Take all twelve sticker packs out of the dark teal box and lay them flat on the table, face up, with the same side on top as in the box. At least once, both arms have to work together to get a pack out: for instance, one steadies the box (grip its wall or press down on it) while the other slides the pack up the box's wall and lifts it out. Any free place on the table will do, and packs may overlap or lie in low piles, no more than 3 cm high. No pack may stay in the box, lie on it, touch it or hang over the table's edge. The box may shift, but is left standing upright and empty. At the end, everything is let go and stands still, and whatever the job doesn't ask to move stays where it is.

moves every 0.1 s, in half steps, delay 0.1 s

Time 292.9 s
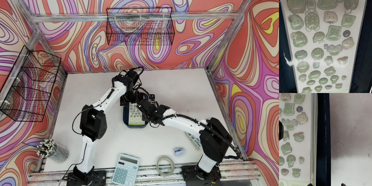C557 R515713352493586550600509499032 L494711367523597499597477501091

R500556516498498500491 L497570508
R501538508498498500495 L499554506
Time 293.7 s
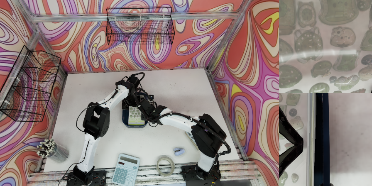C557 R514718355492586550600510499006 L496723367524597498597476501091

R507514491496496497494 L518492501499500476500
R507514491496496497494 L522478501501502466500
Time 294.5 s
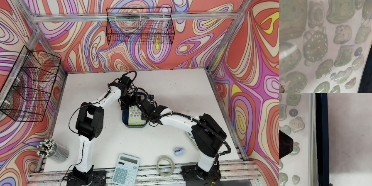C557 R514718356491586550599510499006 L495718368552585498585448505086

R508514489497498495494 L528438500505506420480
R508514489497498495494 L533446499507508434480
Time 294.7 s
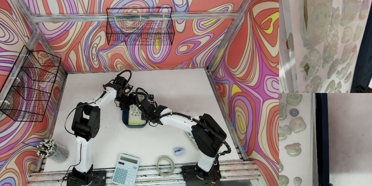C557 R514718356491586551599510499006 L495717368564577498577436507067

R508514489497498495494 L533450499509508451490
R508514489497498495494 L524470499509510465460
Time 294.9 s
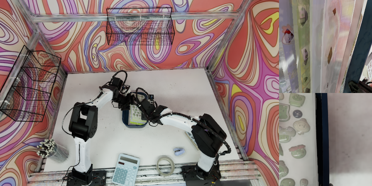C557 R514718356491586551599510499006 L496716367572569498569428507057

R508514489497498495494 L506486503509506477460
R507514491497498495494 L498492502509504483460
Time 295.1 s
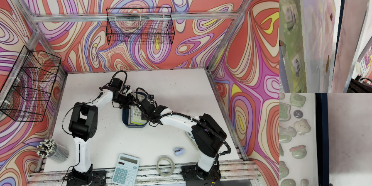C557 R514719356491586551599510499006 L498715368576565498565424505022

R508514489495498495494 L496494497508504489478
R508514489495498495494 L496492497505504493479
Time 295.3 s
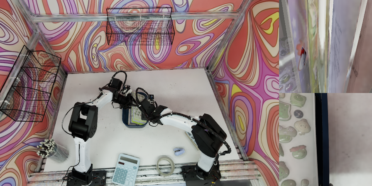C557 R514719356491586551599510499006 L497715368578563498563422504021

R508514489497498495494 L498490498505502495480
R508514489497498495494 L474476498504502488480
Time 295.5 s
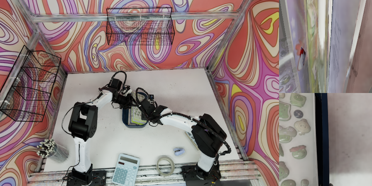C557 R514719356491586551599510499006 L497715368578563498563422504021

R507514491497498495494 L450460497505502482490
R509514491495498495494 L430446498503502476490
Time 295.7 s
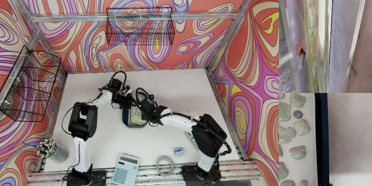C557 R514718356491586551599511500006 L495715368579561497561421504021

R509514491495500495494 L426436497503502476490
R509514491495500495494 L438432495507502477490
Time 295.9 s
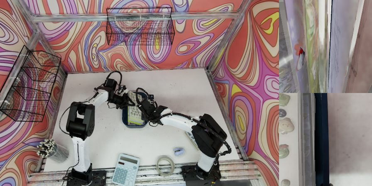C557 R514718356491585551599511500006 L488714368582557497557418507021

R508514489495500495494 L458424496511504479490
R510514489495500495494 L474420496513506482490
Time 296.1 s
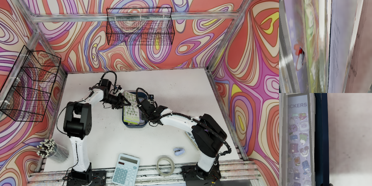C557 R514718356491585551599511500006 L484712368584555497555417508021

R510514489495500495494 L480418499514504484490
R509514491495500495494 L484420500514504484490
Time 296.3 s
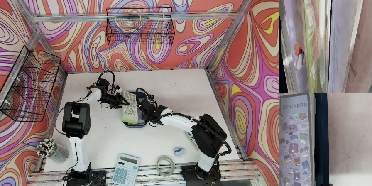C557 R514718356491585551599511500006 L482710368585553497553416507021

R510514489495500495494 L486426500512504486490
R510514489495500495494 L488428500512502486490
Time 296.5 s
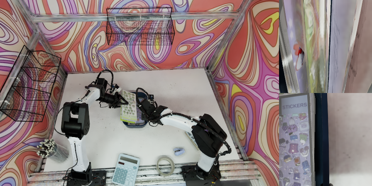C557 R514718356491585551599511500006 L481708368585552497552415507021

R510514489495500495494 L490430501512502486490
R510514489495500495494 L488436498510502487490
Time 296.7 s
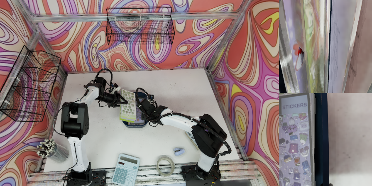C557 R514718356491585551599511500006 L481707368586551497551414506021

R510514489495500495494 L488434500512502488490
R510514489495500495494 L492438503512502488490
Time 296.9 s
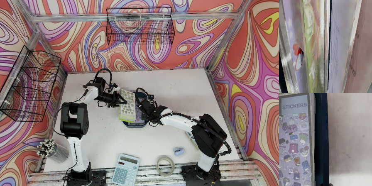C557 R514718356491585551599511500006 L480705368586550496551414506021

R509514491495500495494 L496444501512500490490
R510514489495500495494 L498450500510500489490
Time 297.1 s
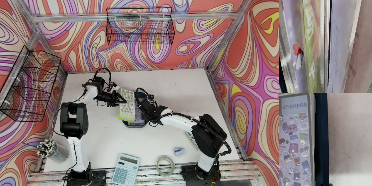C557 R514718356491585551599511500006 L479704368587550496550414506021

R510514489495500495494 L498452500510500489490
R510514489495500495494 L498452500510500489490
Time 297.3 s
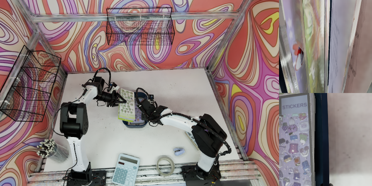C557 R514718356491585551599511500006 L479704368587550496550414506021

R510514489495500495494 L498452500510500489490
R509514491495500495494 L498456502509500491490
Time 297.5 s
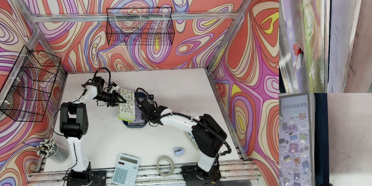C557 R514718356491585551599511500006 L479702368588548497548413505021

R510514489495500495494 L500468502509500495490
R510514489495500495494 L502484502
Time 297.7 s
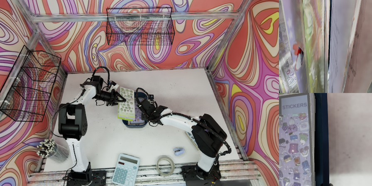C557 R514718356491585551599511500006 L479699368589546498546411503021

R510514489495500495494
R510514489495500495494
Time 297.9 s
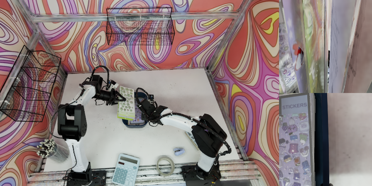C557 R514718356491585551599511500006 L479698368589546499546411502021

R510514489495500495494 L500504502
R510514489495500495494 L500504502
R509514491495500495494 L500504502
R509514491495500495494 L500504502
R510514489495500495494
R510514489495500495494
R510514489495500495494
R510514489495500495494
R510514489495500495494
R510514489495500495494
R510514489495500495494
R510514489495500495494
R510514489495500495494
R515496494495498491494 L478500515500484498490
R519476497494496487494 L456500528500468498490
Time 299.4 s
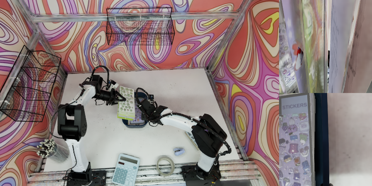C557 R514718356491585551599511500006 L479698368589546500546411502021

R522462503494494483494 L434496537501454496490
R525448510497492481494 L425488546503446496490
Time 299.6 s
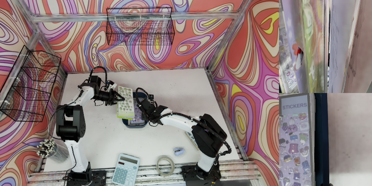C557 R515717355492586550600508502006 L474699369589545508545411508021

R531446521499484482494 L425482556507444497490
R536448529503474480494 L429484558507444497490
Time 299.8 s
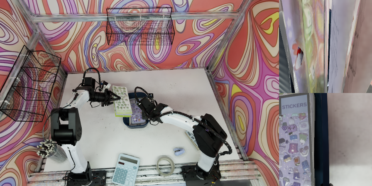C557 R516715356495588548600504505006 L468698372587544520543410513021

R539448538505466482494 L429488560505444497490
R538446544507462483494 L426490562505442497490
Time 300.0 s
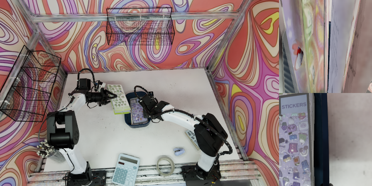C557 R519714359494588548599500512006 L463698376584543532540410518021

R536444544507458483494 L424492562507440497490
R532442545509456483495 L423490560508440497490
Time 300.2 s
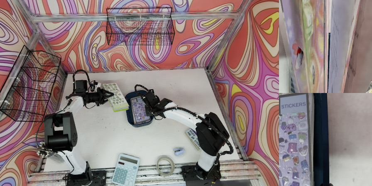C557 R522713362494588547598496521006 L458698379580543542536410523021

R528440544511454481495 L423494560508438497490
R524438544513452482495 L423494560510438497490
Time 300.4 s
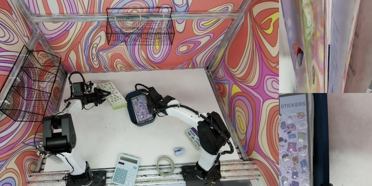C557 R525711366493588547595491531006 L453699382574543552533410528021

R518436545517448480495 L425502558512436498490
R516436545519446479495 L425506556512436498490
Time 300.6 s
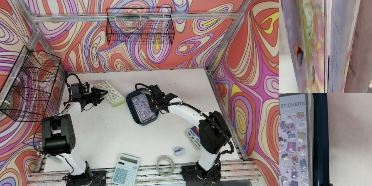C557 R527710369492588548590486541006 L448701385566543562528410532021

R510434544519446479495 L428516552514434498490
R506432543521446479495 L428524552514434498490
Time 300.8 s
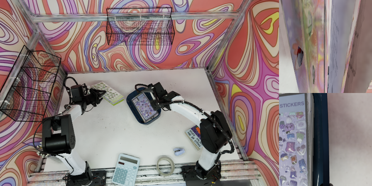C557 R528708372490587549583481552006 L444704387557542570524410535021

R502432541523446479495 L431542547514432498490
R498432540525448479494 L437560545512432498490
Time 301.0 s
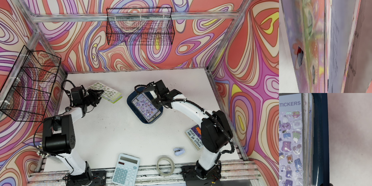C557 R529706374489586550575475561006 L440706390546541579518409537021

R493430535531454478494 L444576538512440498490
R491428533536460477494 L454576536512448498490
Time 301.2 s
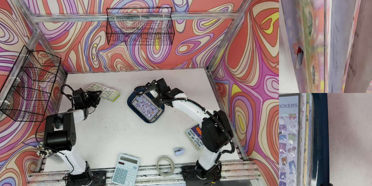C557 R529704376486584552566468568006 L436714392535542584513409540021

R490426527540464475494 L465560531514462500490
R493424523542468476494 L474544527516472500490
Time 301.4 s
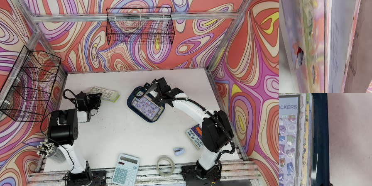C557 R528702378485582555557461573006 L434722393528542586510409541021

R493426517546472474494 L481522519516482500514
R494426515548474475494 L488514514512486500500
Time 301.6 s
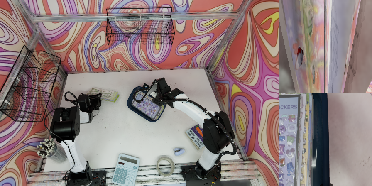C557 R527700378484578560548453574006 L433724395526539588509408538022

R494428511552480475494 L491514509506488501527
R495430509554488473494 L493512509502490500516
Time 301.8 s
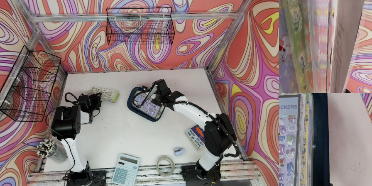C557 R525698378483574566540444573006 L433724395525538589508408537041

R497434506557492472494 L493516503496490501510
R499436506557496472494 L492524499490490503500
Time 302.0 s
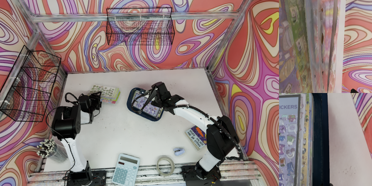C557 R523696376483567572533435568006 L433724396525538589508407537049

R503440507556502474494 L491528491481490503500
R507444505556506474494 L490528482475492506500
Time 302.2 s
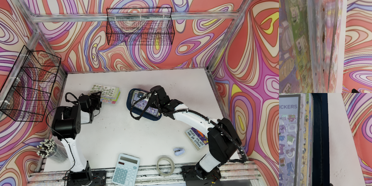C557 R522694375483559579527426562006 L433726395524541588508409540050

R508448501556508474494 L490522474471492508500
R510450497554510475494 L489522464464494509500
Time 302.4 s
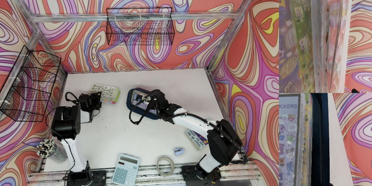C557 R521693374485550585522418553006 L433726395524545586509411544050

R509452495554510475494 L486520458464494511500
R511452494552512475494 L485518453464494511500
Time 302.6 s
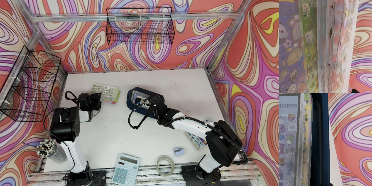C557 R520692373486541590517411543006 L433726392524552582510415551050

R514454500539512481494 L481516449466494511500
R515456506528512490494 L480514445468494512500
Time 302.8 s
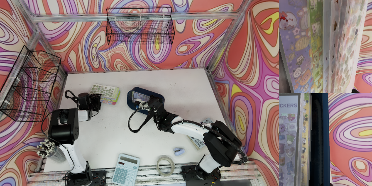C557 R519692371488533594511407535006 L433726389523559578511419558050

R512460512519512497494 L479510438470494514505
R512462512516512500494 L473510433470494514505
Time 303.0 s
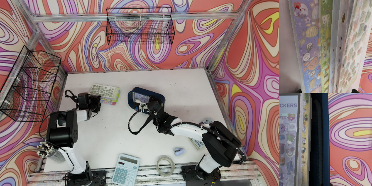C557 R520691371490531594508406532006 L433726385523564573513423563052

R508464511514510504494 L474500426470494512500
R506464511511508506494 L476498418468494510500
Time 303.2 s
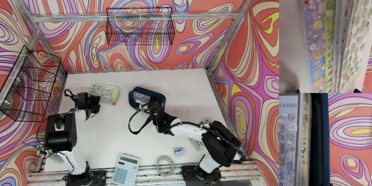C557 R520691371492530595507405531006 L432723382522568570515426566055

R505466509511506508494 L494480426477498505500
R499468508509504509494 L511466439486502500500
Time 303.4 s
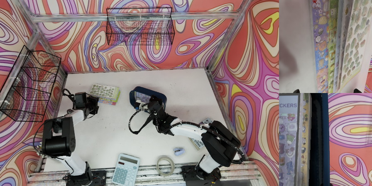C557 R521691372494530595505405530006 L432719377522570568515429569055

R497470508508502511494 L522458447493504495500
R495470507508502511494 L518480460492502497500
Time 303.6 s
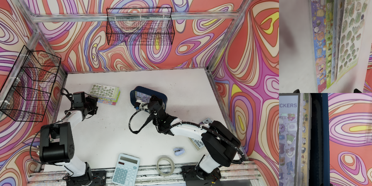C557 R522690372494529596506405529006 L433714375523570568516429568055

R493472505506500511494 L533486464497506493506
R493478505505500509494 L551490467499512490506
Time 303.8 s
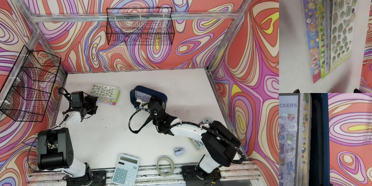C557 R522689372494528596507404528006 L434710373525569568516428567057

R495480503503500508494 L563484467504514488500
R495484503503500507494 L575478472510516485500
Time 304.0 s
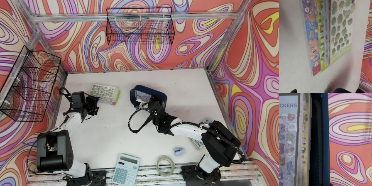C557 R521689372494527596508404527006 L439708371530567567517426565060

R496488501503500507494 L580482477512518486500
R498492500 L581486483514518484500
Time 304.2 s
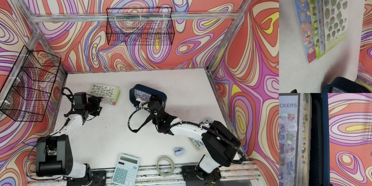C557 R521688372494526596509404527006 L446706369537564568519424562060

R500496500 L583486488516520484500
L584480492521520483500
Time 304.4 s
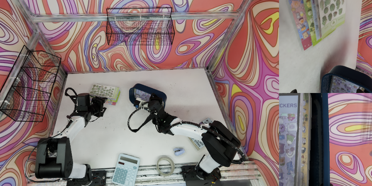C557 R521687373494526596510404526006 L452705368544561567520421559060

L582476494523518483500
L584472494525518483505
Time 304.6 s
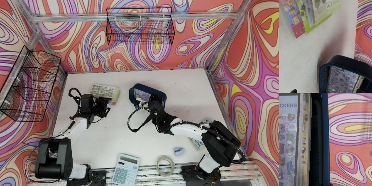C557 R521687373494526596510404526006 L460704367550556566520418554060

L584470494525518481505
L579470495525518483500
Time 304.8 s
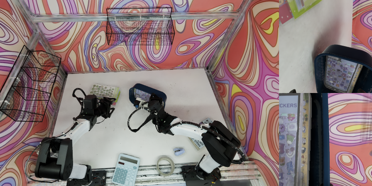C557 R521687373494526596510404526006 L467702366557550565520415548065

L555478500518512486500
L544484500516508488500
